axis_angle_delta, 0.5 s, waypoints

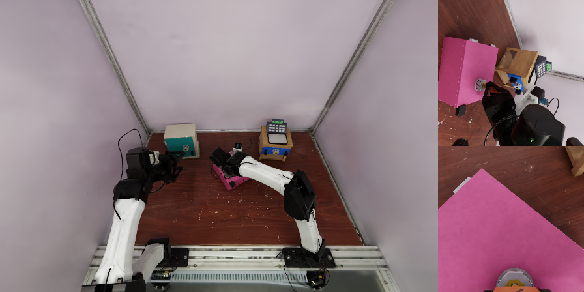R 384 -13 127, 63 -21 -75, -33 -95 0, 29. L 290 222 296, 70 -55 -45, 37 -26 89, 69. Camera -112 59 873, 64 1 -77, 0 -100 -2

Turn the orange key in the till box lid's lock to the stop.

right position: -0.1 -0.3 0.4; rotation: -0.24 -0.20 -0.95 9.5; gripper: 0.0
left position: 0.0 0.0 0.0; gripper: 7.0
